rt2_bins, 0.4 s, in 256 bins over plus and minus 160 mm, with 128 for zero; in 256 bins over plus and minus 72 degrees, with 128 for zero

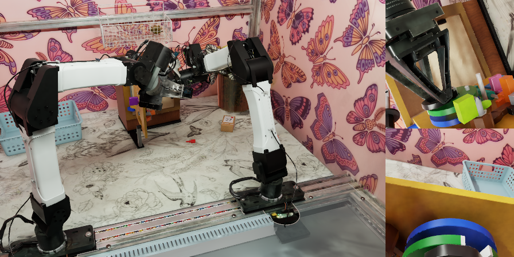R 417 -54 230, -1 99 -16, 98 4 19, 37. L 307 -44 265, 80 -27 -53, -44 33 -83, 82. Camera -685 148 715, 82 -26 -51, -30 -95 0

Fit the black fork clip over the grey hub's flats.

0 128 128 128 128 127 128 255 128 128 128 128 128 128 32
